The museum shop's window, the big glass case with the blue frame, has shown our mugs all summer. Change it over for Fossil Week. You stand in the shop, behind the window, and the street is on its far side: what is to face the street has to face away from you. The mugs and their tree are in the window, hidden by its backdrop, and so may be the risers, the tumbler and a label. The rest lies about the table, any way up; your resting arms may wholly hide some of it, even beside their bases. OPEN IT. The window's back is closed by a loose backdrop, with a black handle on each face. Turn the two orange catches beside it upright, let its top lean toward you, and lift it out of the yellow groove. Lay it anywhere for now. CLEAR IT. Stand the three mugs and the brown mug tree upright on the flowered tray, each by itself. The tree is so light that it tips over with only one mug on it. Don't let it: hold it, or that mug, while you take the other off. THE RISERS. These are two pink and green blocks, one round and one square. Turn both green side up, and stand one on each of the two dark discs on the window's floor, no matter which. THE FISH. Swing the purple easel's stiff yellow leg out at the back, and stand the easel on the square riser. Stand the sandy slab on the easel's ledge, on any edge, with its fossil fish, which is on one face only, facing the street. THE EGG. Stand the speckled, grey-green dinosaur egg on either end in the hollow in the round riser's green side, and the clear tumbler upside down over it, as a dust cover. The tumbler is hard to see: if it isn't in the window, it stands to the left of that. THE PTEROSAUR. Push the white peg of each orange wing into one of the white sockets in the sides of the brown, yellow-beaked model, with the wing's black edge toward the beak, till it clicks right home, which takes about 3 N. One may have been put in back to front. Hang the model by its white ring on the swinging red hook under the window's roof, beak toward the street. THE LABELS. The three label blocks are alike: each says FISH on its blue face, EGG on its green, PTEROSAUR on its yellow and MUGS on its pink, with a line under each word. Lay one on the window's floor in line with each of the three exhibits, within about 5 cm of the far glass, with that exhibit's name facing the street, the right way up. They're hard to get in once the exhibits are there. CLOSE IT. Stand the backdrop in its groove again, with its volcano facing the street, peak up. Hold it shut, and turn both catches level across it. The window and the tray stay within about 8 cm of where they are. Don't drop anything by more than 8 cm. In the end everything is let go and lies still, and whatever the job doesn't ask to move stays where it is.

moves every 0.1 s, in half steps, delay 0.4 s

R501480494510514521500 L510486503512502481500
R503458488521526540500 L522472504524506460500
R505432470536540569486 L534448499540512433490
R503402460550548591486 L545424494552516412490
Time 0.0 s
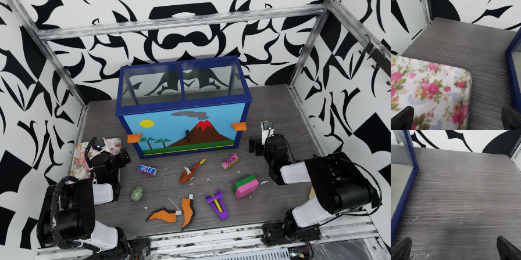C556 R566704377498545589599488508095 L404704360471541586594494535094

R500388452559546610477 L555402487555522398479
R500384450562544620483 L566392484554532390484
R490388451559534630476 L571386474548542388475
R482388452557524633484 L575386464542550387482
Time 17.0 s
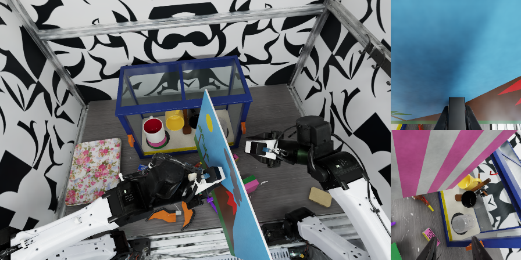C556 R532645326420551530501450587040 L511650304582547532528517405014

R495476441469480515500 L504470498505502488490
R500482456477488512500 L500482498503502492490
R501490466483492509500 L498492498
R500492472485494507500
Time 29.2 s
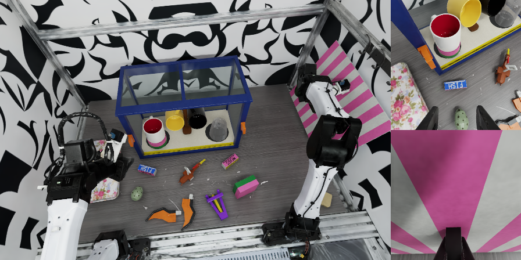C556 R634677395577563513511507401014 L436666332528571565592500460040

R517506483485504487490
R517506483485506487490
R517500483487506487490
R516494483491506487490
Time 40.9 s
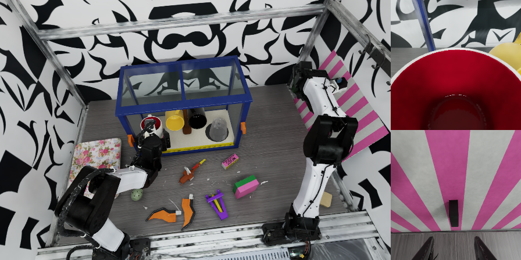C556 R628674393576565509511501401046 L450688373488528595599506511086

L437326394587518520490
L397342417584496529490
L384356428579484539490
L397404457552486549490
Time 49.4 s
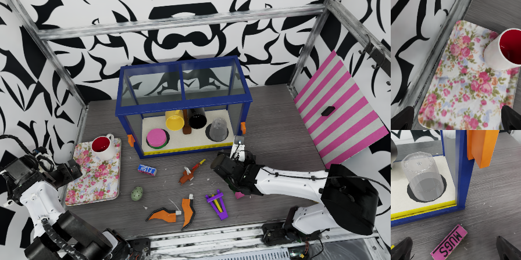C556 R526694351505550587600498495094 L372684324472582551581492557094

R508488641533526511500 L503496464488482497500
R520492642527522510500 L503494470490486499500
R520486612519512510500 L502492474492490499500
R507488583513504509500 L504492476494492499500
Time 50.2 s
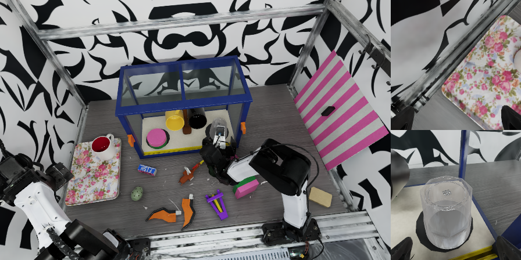C556 R523703379517530594599495484094 L370681315462586534565498576094

R490486505505496506500
R490486505505498506500
R492488505505498506500
R494490503
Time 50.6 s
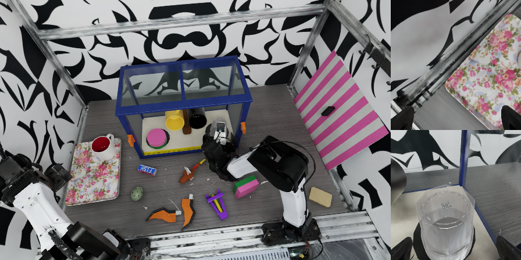C556 R522702381515529595599496485094 L370680313461587532563500578094

R498494502
R498498500
hold
hold
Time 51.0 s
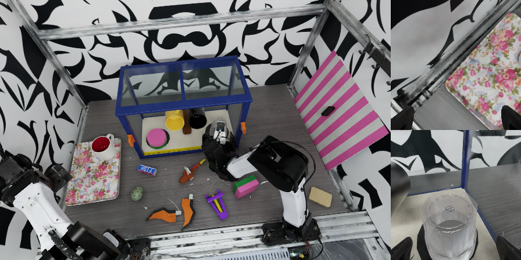C556 R521701382514527595599499486094 L370680313461587531563500578094

hold
R501504508
R501504514
R500508526498498500500
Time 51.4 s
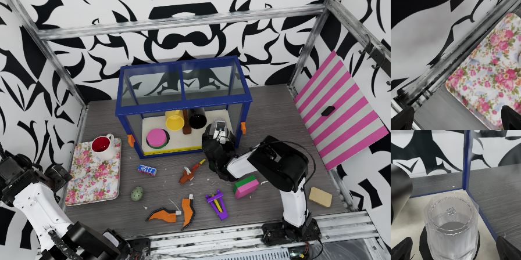C556 R520701382513527595599500486094 L370680313461587531563500578094

R501510534
R505510539
R505510537498496500500
R502508526
R500506520
R497504512
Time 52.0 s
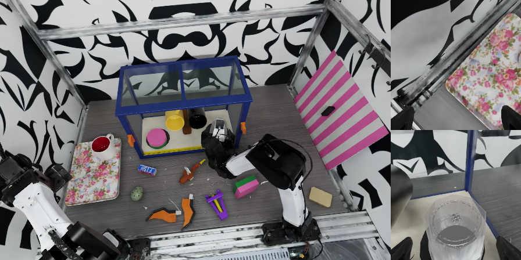C556 R520702387513527595599500487094 L370680313461587531563500578094

R497504506
hold
hold
hold
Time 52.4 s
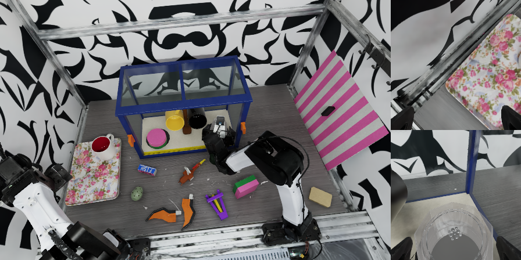C556 R520703390511528595599500488094 L370680313461587532563500578094

R502502502500500500460
R502500502500500500460
R502500502500500500460
R502500500500502500460
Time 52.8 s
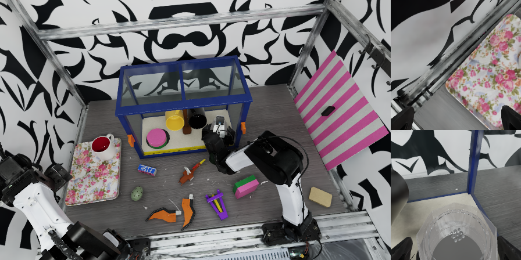C556 R520703390511528595599500489094 L370680313461587532563500578094

R502500500500502500460
R502500500500502500460
R503480492
R504458482498502498490
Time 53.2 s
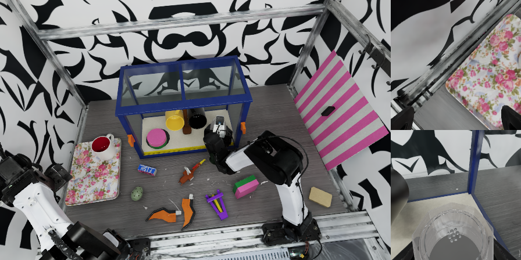C556 R520703390511528595599499489074 L370680313461587532563500578094

R504450456491498487490
R506444432488494479490
R511438393487486469490
R518444365482480456490
R541452351480478448490
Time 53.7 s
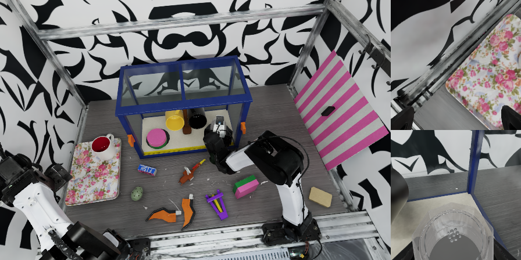C556 R520702390511530595599496489074 L370680313461587532563500578094

R559454351483478442490
R594468364485484442490
R619482380487488441490
R657496421489506447490
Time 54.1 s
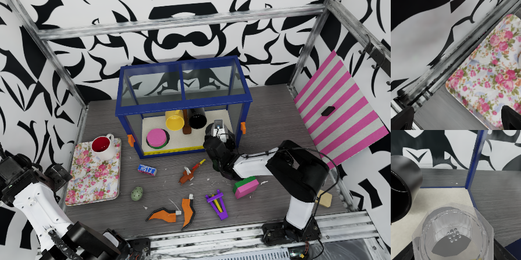C556 R520692372505536593598482502074 L370680313461587532563500578094

R683502456490520455490
R688506508492536471490
R685504544495548486490
R635510588500542502490
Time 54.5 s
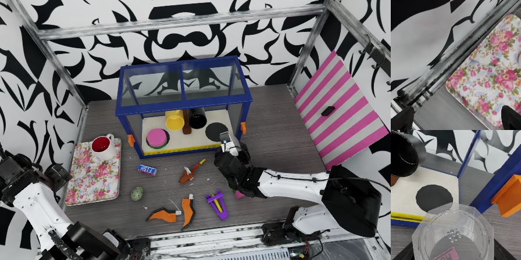C556 R534687353504541591591461514074 L370680313461587532563500578094

R586510620505528516490
R545512650514514527490
R523494673527504536490
R508476687544494546490
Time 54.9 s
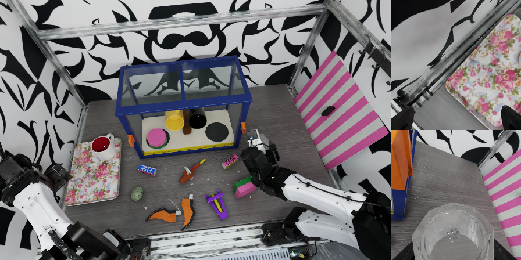C556 R565688359533543584587452490074 L370680313461587532563500578094

R501472693552488549490
R492464688560480551490
R480454681566474552490
R477446647560474545490
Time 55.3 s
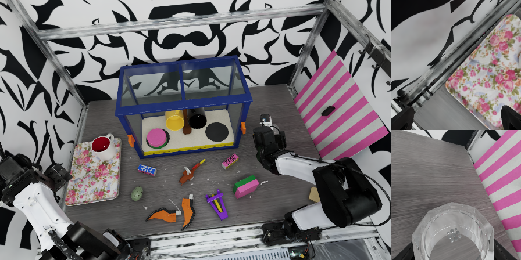C556 R576698382538549579590462480074 L370680313461587532563500578094

R478444619555476537490
R476466568540484524490
R475494534527490512490
R479496510517492508490
